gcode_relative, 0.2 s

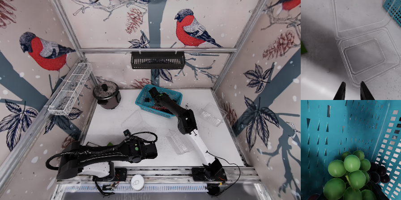R 551 -23 43, 59 -13 -80, 79 -11 60, 48. L 152 148 126, 62 16 -77, 47 -86 20, 19. Camera -126 53 880, 64 0 -77, 0 -100 0

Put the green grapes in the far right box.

T1 G91 G1 X0.1 Y-0.4 Z-0.2 A-0.1 B-0.1 C0.0 S35.1
T2 G91 G1 X0.0 Y0.0 Z0.0 A0.0 B0.0 C0.0 S19.6
